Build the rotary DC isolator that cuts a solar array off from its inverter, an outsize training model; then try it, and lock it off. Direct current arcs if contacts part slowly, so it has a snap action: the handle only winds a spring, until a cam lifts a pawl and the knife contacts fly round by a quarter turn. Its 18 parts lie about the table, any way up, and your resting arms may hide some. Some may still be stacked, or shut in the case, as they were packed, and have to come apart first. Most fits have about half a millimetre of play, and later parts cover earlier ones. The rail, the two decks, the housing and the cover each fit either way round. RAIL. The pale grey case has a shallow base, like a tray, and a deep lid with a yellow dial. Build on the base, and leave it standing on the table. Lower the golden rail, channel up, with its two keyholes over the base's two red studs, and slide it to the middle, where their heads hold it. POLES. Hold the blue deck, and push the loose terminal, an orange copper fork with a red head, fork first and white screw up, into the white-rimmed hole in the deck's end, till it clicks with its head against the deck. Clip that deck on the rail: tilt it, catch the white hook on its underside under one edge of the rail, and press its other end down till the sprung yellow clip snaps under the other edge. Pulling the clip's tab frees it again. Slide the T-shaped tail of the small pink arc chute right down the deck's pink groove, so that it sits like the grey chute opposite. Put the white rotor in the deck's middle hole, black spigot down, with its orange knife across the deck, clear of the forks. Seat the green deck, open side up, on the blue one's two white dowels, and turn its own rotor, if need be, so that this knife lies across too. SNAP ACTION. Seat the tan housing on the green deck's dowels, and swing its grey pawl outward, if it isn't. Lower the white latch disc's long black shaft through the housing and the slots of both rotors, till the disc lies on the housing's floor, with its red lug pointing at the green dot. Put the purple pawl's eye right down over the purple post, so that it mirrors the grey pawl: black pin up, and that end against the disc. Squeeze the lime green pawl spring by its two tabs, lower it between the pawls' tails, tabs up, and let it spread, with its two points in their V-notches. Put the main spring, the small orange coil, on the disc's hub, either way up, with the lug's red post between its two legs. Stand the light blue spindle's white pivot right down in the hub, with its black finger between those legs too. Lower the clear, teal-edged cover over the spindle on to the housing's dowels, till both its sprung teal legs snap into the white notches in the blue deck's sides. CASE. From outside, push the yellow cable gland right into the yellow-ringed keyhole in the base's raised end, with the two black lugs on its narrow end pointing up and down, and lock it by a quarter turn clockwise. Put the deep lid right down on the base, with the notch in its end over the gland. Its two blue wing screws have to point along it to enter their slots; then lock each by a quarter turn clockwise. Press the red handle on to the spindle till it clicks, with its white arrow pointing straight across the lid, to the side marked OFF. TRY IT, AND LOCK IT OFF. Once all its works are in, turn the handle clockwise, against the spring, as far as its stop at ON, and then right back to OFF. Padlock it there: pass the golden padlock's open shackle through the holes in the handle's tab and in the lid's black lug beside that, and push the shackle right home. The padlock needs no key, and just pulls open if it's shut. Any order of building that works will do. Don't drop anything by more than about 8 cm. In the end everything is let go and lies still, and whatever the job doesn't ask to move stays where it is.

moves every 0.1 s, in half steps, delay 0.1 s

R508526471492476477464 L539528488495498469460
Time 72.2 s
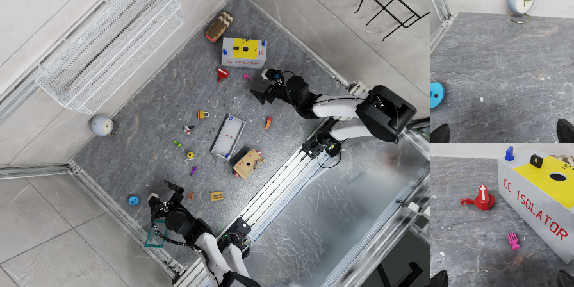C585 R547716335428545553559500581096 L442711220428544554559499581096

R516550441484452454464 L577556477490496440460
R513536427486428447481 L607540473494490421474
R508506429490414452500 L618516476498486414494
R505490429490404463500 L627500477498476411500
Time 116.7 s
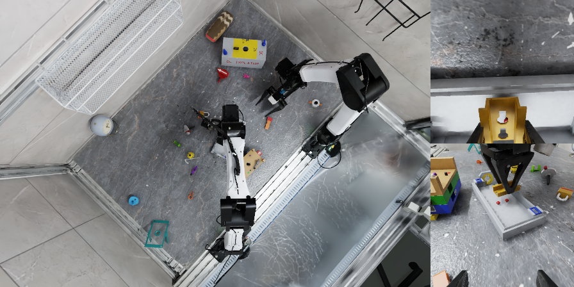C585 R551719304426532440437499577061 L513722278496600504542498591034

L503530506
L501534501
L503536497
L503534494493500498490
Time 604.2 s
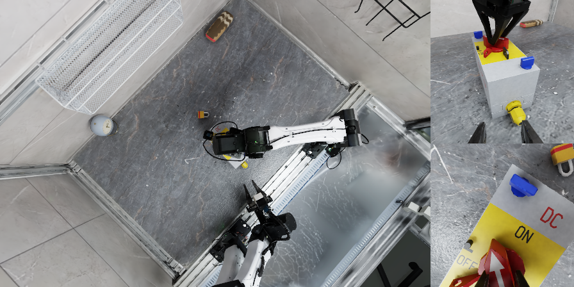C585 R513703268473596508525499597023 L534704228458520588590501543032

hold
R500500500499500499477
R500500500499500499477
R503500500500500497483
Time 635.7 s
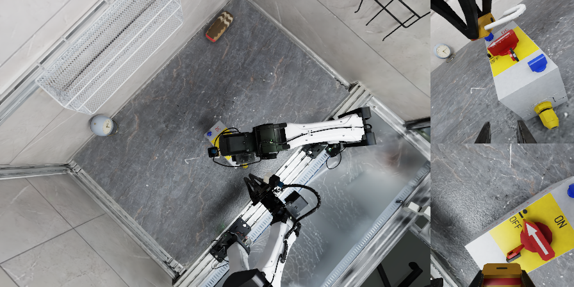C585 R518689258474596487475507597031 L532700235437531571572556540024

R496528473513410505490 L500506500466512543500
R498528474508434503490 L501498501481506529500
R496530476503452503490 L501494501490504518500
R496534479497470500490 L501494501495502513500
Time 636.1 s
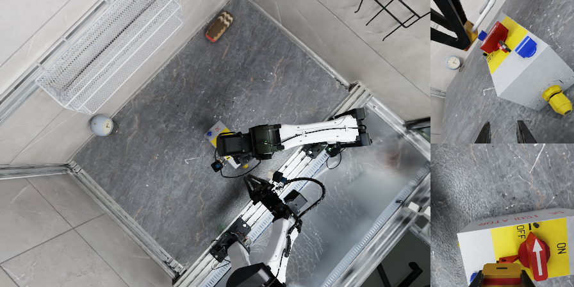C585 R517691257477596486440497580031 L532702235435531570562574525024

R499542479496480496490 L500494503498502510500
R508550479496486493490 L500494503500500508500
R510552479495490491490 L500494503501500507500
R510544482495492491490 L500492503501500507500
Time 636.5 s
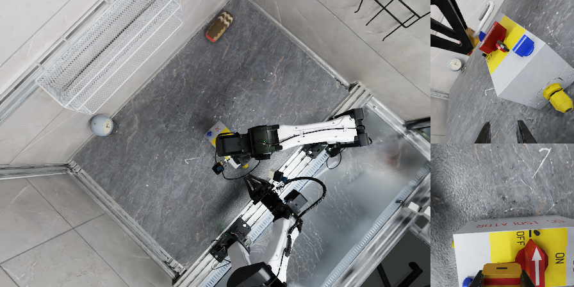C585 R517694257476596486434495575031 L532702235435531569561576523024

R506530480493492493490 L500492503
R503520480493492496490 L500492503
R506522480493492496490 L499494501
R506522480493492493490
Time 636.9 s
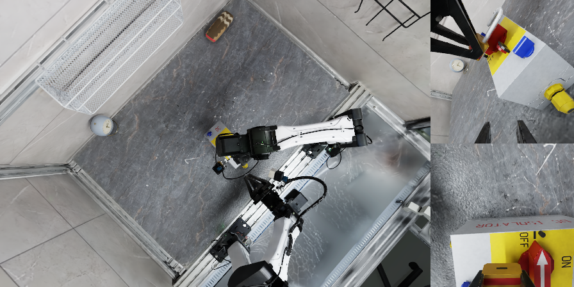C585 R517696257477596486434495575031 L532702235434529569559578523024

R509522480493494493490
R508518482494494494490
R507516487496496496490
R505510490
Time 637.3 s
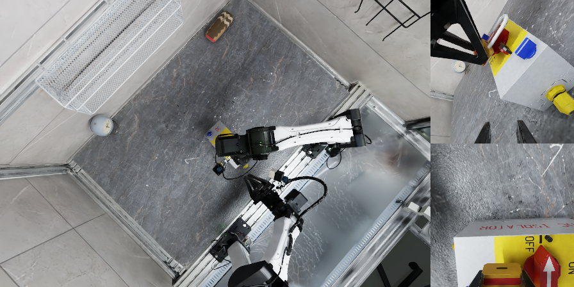C585 R518698256479596483432498574031 L532701235434528570558578523024

R502504496
hold
hold
hold
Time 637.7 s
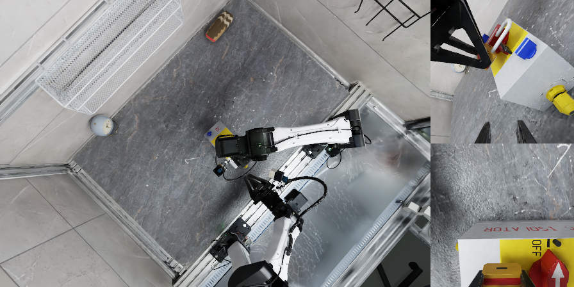C585 R518699255480596482432499573031 L532701235434528570558578524024

R497506500
R496514501500500503490
R497520500
R499520501
R496512501
R494508503
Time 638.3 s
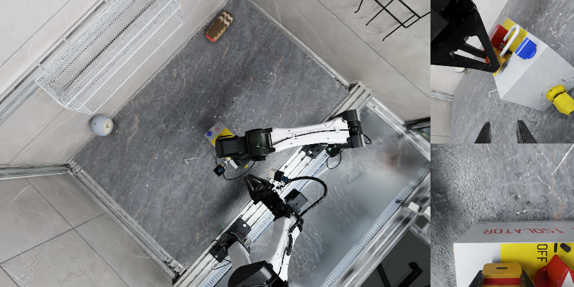C585 R518703255480596482432500573031 L532701235434528570558578524024

R496508501
R499508501
R499504501
hold
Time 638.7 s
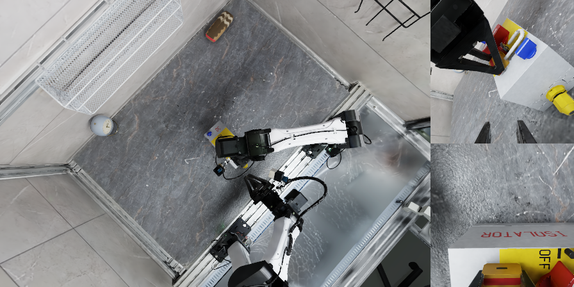C585 R518705255480596482431499573031 L532701235434528570558578524024

hold
hold
hold
hold
hold
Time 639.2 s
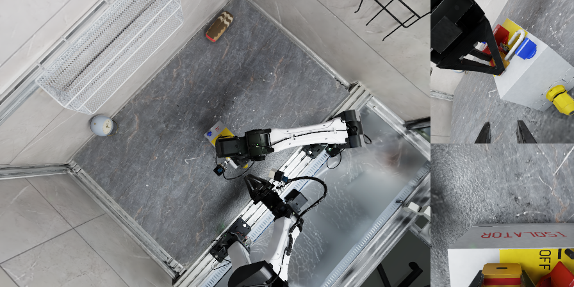C585 R518705255479596482431499573031 L532701235434528570558578524024

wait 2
R497498500
R496498496
R494498494
R492498494
R489498491
R488498490
R485498487
R482498484
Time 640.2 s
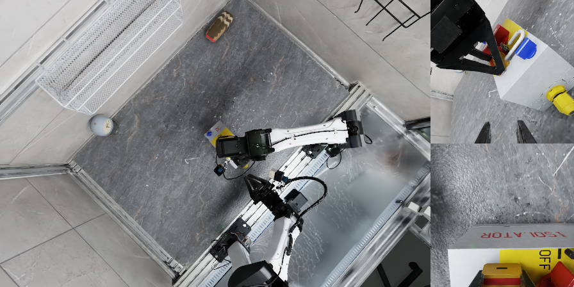C585 R518705254479596482431499573031 L532701235434528570558578524024

R479498484500500500490
R481498485
R482498487
R483498488
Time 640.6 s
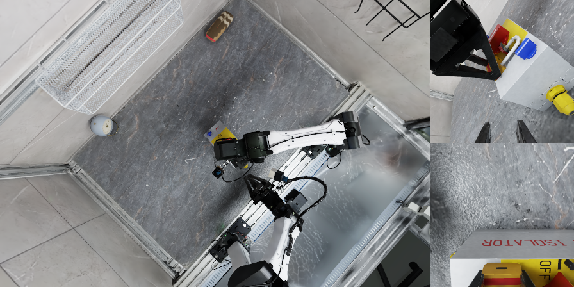C585 R516705252478596481430498572031 L532701235434528570558578524024

R486498491
R490498493
R493498496
R493498496
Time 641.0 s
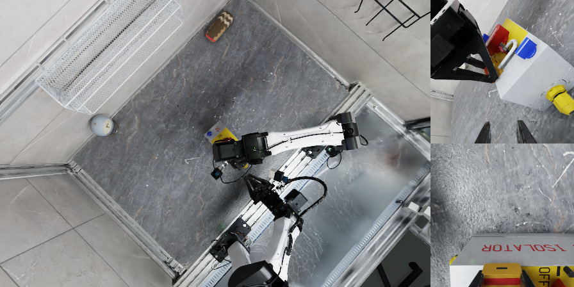C585 R515705252478596481430498572031 L532701235434528570558578524024

R493498496
R494498497
R496498498
hold
hold
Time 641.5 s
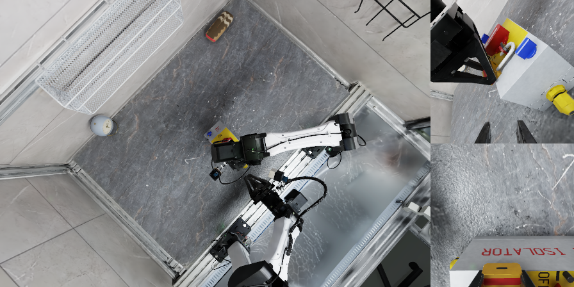C585 R514705251479596481431499572031 L532701235434528570558578524024

hold
hold
R501498501500500500514
R500498503500500500514
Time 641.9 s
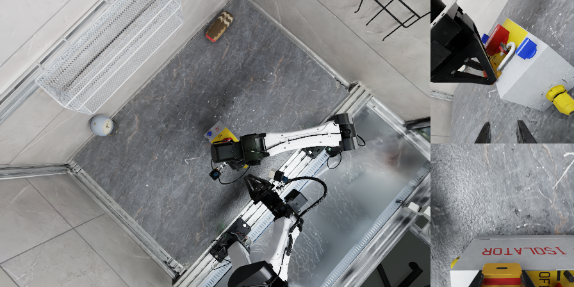C585 R514705251479596481431499573031 L532701235434528570558578524024

R500498503500498500512
hold
hold
hold
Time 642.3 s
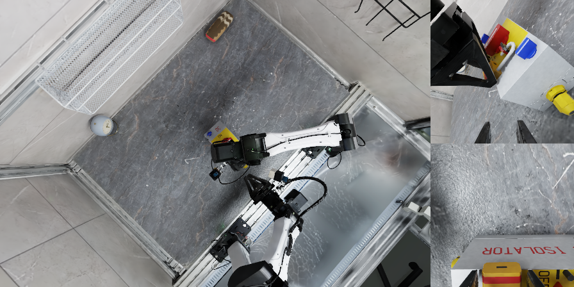C585 R514704251479596481431499573044 L532701235434528570558578524024

R507492504500500497500
R517482506502500493500
R513462507502502496500
R508446509501504499500
R507450510500514497500
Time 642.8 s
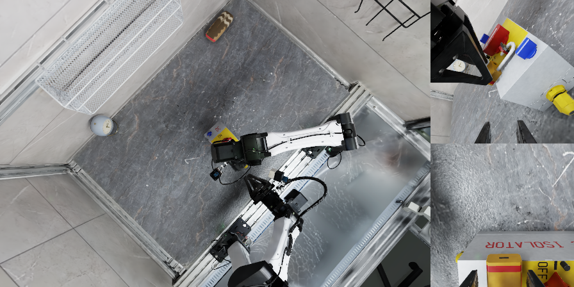C585 R515701251480596481431500573044 L532701235434528570558578524024

R510460510500524494500
R521478516503550486500
R526488519503572480500
R525490520502600476500
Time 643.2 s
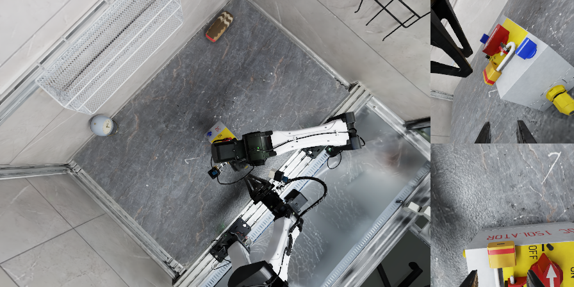C585 R515694252480597484441501581044 L532701235434528570558578524024

R522488518501618475500
R512492516499628479540
R511500517499634482540
R515514519500632483534
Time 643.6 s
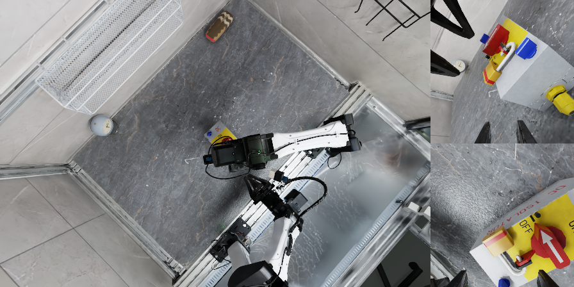C585 R517692254483598493490505599073 L532701235434528570558578524024

R519522517503630486513
R519526515505616487507
R515526513506602492500
R512522513507580493500
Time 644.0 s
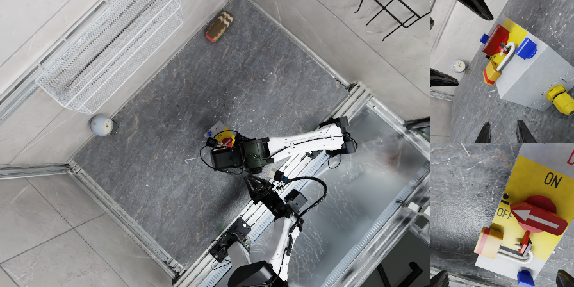C585 R519694255489599501547504588096 L532701235434528570558578524024

R508516512507560496500
R507512510507538496500
R505506509506524497500
R504502507504512499500
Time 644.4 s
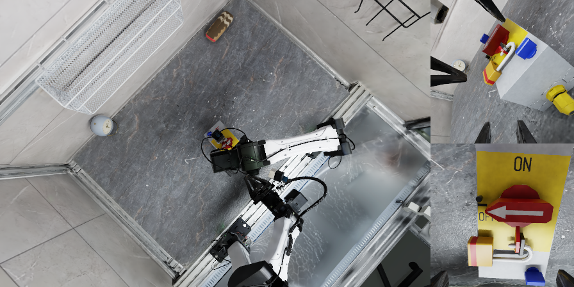C585 R519696256493600505569501572096 L532701235434528570558578524024

R504502507506508500500
R503500506506504500500
R503502506506504500500
R503502506
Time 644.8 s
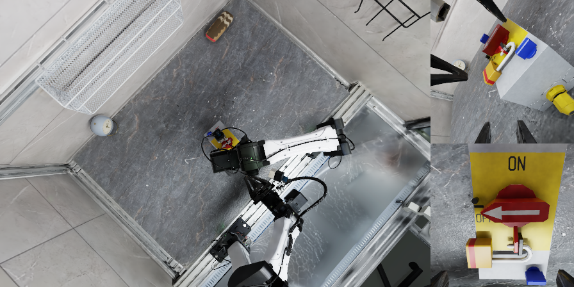C585 R519697256493600506572501569096 L532701235434528570558578524024

R504502504
R504502502
R504502502
R504502502
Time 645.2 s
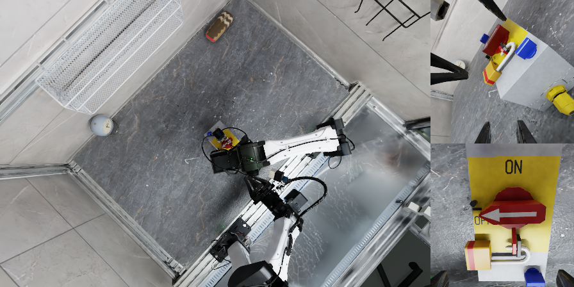C585 R519696256492599508573500569096 L532701235434528570558578524024

R504502502
R504502502
hold
hold
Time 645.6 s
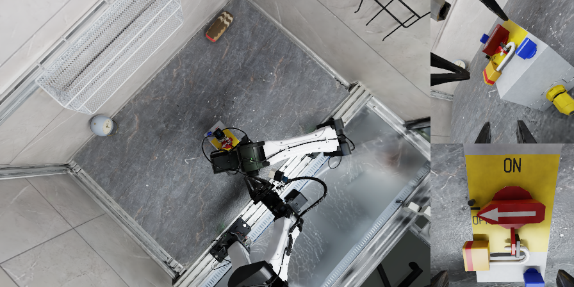C585 R520697256493599508573499569096 L532701235434528570558578524024

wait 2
R497508500
R496518498
R494526497
R492524497
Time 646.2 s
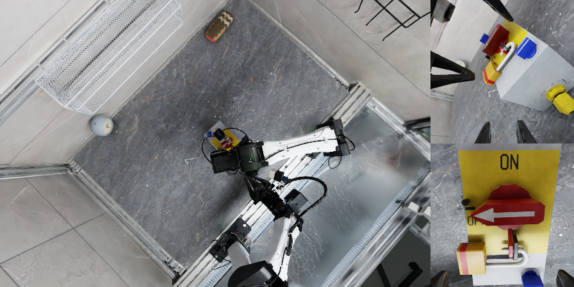C585 R521699257495600509573498569096 L532701235434528570558578524024

R489516497497500506500
R489510497497500508500
R487508498497500508500
R489504497497500508500
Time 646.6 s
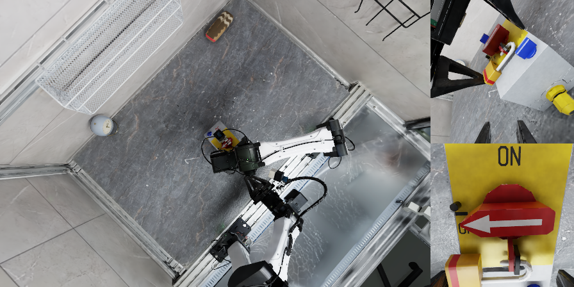C585 R521704257496600509573496569096 L532701235434528570558578524024

R489498497497500508500
R490498498497500508500
R492498500497500506500
R493492498497500506500
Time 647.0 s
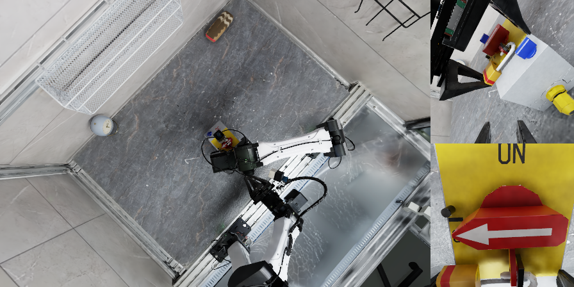C585 R521707257496600509573497569096 L532701235434528570558578524024

R492490497497500506500
R493490496497500506500
R492490497497500506500
R493490498497500506500
R493490498497500506500
R493490496497500506500
R497492497
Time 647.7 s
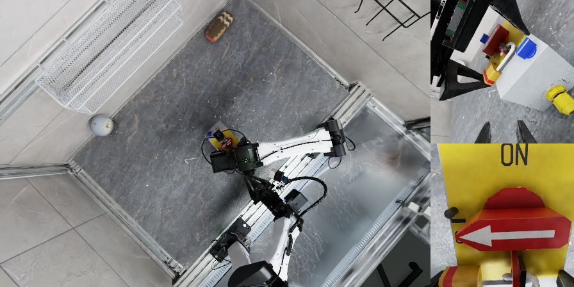C585 R520706256495599509573498569096 L532701235434528570558578524024

R500494497
hold
hold
hold
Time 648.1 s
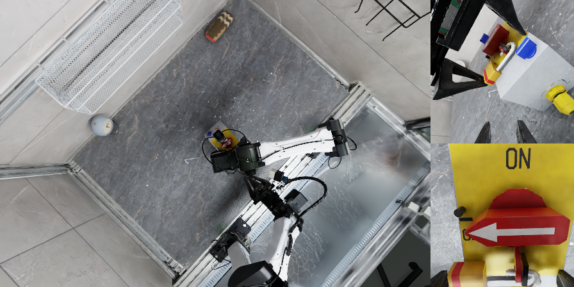C585 R520705256493599508573500569096 L532701235434528570558578524024

hold
hold
R503502500500500500495
R501502501500500500495
R500500500500500500490
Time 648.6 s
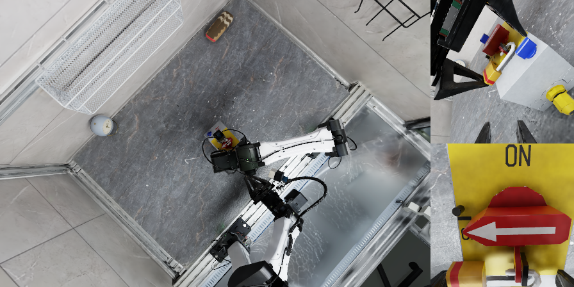C585 R520706256494600508573499569093 L532701235434528570558578524024

R497498500501500501490
R497496500501500501490
R497498500501500501490
R499496501500500500490
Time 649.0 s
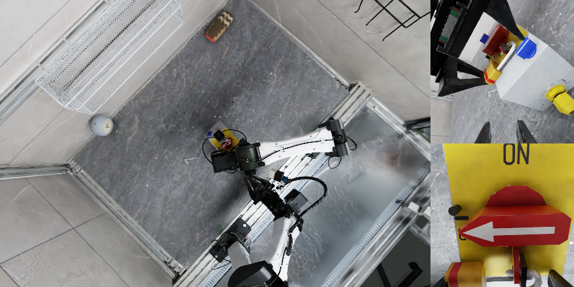C585 R520706256494600508573499569078 L532701235434528570558578524024

R499498501500500500490
R499498501500500500490
R497498500500500500490
R497498500500500500490
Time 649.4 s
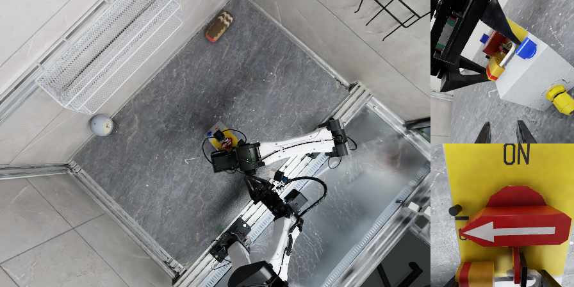C585 R520706256494600508573499569063 L532701235434528570558578524024

R497498500500500500490
R499498499500500500490
R500500500500500500490
R499500501500500500490
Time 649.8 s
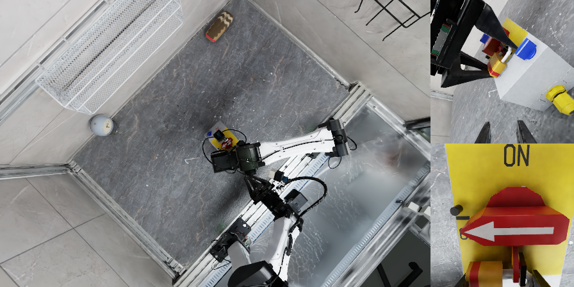C585 R520706256494600508573499569051 L532701235434528570558578524024

R499500501500500500495
R499500499500500500495
R499500499500500500495
R499500499500500500505
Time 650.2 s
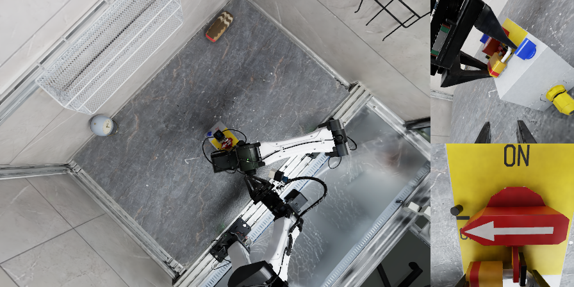C585 R520705256494600508573499569051 L532701235434528570558578524024

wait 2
R500502500500500500516
R499502501500500500516
R500502500500500500511
R503506500
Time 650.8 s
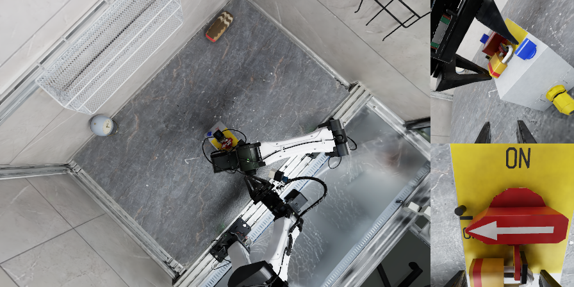C585 R520705256493599507573500569065 L532701235434528570558578524024

R503506500
R503506500
R511496503502500496500
R518486505503500492500
R517464506504500493500
R508444506
R504434513507500502500
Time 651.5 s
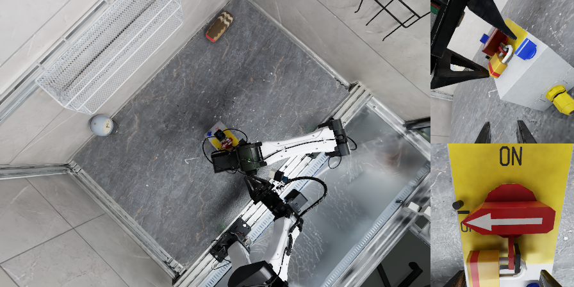C585 R521701256494600508573499569066 L532701235434528570558578524024

R505438520513500505500
R515440530520500506500
R517430539524500511500
R517420539522500515500
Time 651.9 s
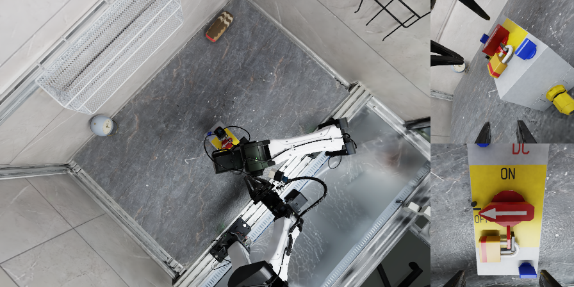C585 R520692258490599511573499569066 L532701235434528570558578524024

R516410537521500519500
R513420529518498519500
R512436522515498516500
R509462516511498509500
